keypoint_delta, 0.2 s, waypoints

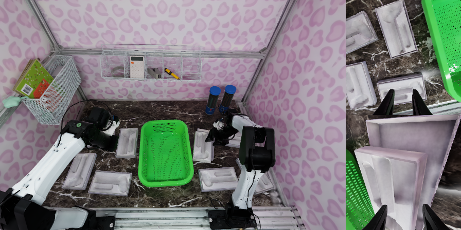R 220 820 489, -47 88 5, 87 47 -14, 48. L -265 669 380, 8 95 32, 97 0 -26, 26. Camera 876, 1 77 64, 100 -1 0

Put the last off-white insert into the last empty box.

R499508501493494509499502507 L500500500504500499496500501
